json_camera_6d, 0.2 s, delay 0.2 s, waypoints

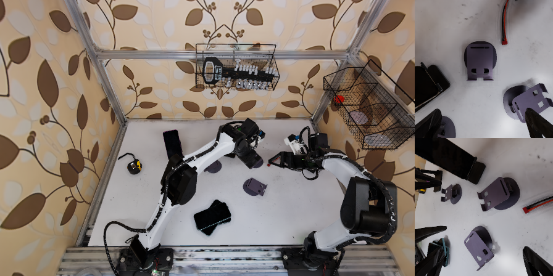R 307 107 909, -65 13 75, 76 21 62, 90. L 176 81 929, 36 37 86, 60 62 -51, 93. Camera 885, 0 -65 -76
{"right": {"position": [0.307, 0.107, 0.909], "rotation": [0.074, -0.970, 0.233, 0.756, 0.206, 0.621], "gripper": 0.090}, "left": {"position": [0.176, 0.081, 0.929], "rotation": [0.716, -0.698, -0.005, 0.596, 0.616, -0.514], "gripper": 0.093}}

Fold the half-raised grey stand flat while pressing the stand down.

{"right": {"position": [0.304, 0.117, 0.906], "rotation": [0.060, -0.966, 0.252, 0.748, 0.211, 0.630], "gripper": 0.093}, "left": {"position": [0.171, 0.076, 0.915], "rotation": [0.716, -0.698, 0.000, 0.597, 0.613, -0.517], "gripper": 0.093}}
